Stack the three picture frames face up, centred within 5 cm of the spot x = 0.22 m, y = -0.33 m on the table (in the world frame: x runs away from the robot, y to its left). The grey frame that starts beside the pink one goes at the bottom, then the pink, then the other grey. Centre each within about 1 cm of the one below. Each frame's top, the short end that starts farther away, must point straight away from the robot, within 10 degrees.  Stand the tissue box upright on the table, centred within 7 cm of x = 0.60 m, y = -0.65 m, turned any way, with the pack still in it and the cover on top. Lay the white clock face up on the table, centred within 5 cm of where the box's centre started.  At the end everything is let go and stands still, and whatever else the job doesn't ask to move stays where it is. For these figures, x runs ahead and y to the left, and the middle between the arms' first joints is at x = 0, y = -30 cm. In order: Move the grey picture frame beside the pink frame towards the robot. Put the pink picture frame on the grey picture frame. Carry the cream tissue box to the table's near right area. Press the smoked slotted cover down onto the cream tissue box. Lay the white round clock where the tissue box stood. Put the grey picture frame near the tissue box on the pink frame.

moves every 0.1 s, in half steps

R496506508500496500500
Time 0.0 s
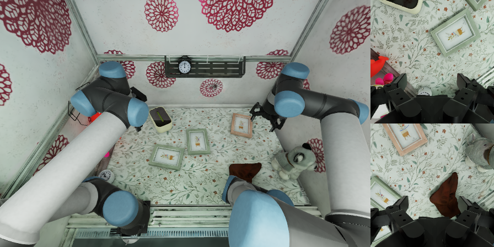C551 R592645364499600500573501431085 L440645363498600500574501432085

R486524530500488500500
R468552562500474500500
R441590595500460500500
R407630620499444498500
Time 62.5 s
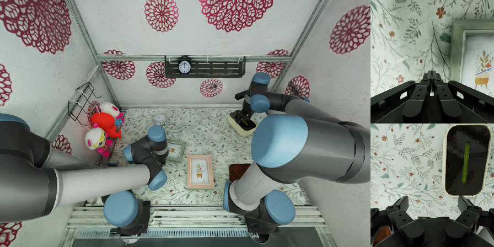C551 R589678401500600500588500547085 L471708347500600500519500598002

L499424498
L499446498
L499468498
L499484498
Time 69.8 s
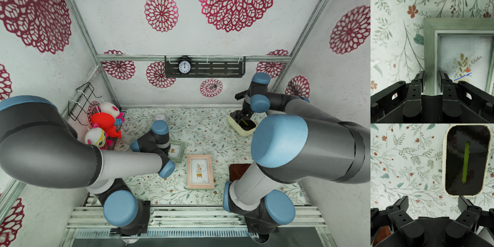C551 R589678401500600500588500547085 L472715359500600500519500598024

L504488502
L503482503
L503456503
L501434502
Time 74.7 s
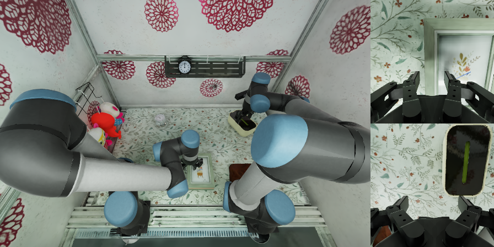C551 R589678401500600500588500547085 L508704336501600500600499500043

L496504501
L497490500
L497476500
L498448501
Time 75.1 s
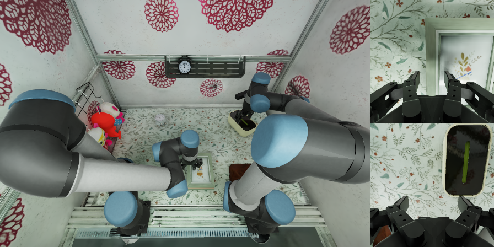C551 R589678401500600500588500547085 L507703336500600500600500500043

L500424500
L486402511500498500540
L471386521500498500540
L457378530500498500540
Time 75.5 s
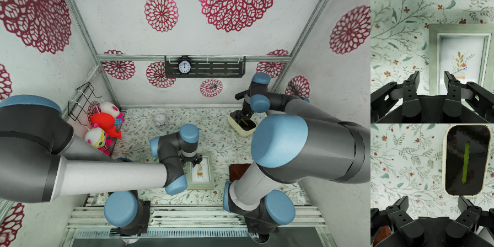C551 R589678401500600500588500547085 L506693337500600500600500500050

L448372537500500500540
L457400530500500500528
L471430521502500499513
L483458511
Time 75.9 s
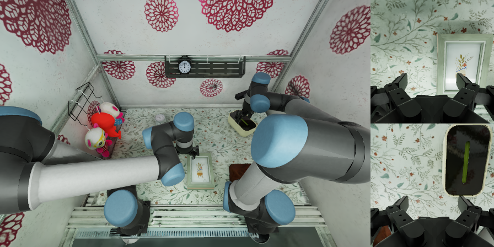C551 R589678401500600500588500547085 L501682340500600499600500500084

L492476506
L497486503
L500490503
L501494502
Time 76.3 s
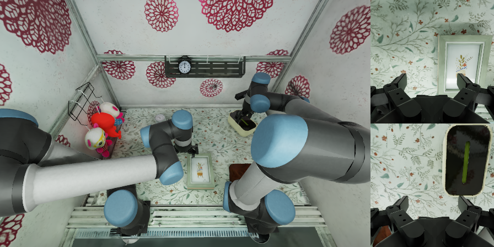C551 R589678401500600500588500547085 L500680341500600500600500500085

L501496502
hold
hold
hold
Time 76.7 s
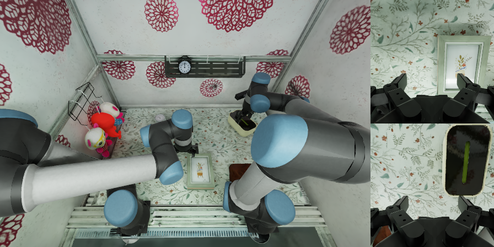C551 R589678401500600500588500547085 L500679341501600500600499500085

hold
hold
hold
hold
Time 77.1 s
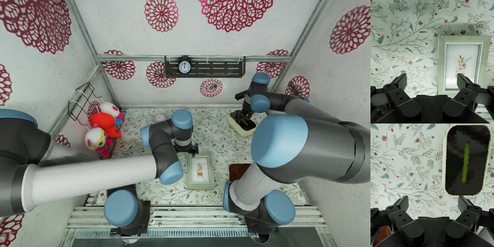C551 R589678401500600500588500547085 L500679341501600500600499500085

hold
hold
hold
hold
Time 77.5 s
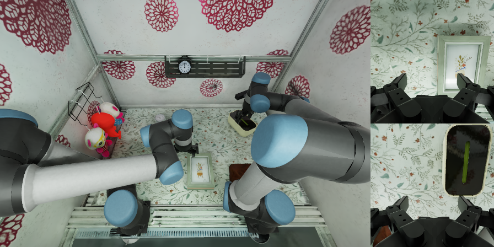C551 R589678401500600500588500547085 L500679341501600500600499500085

hold
hold
hold
hold
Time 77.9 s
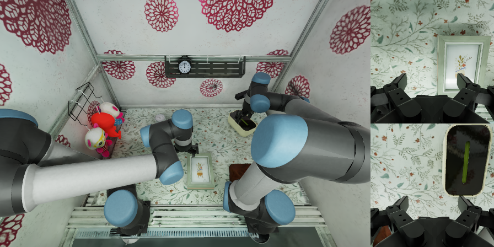C551 R589678401500600500588500547085 L500679341501600500600499500085

done
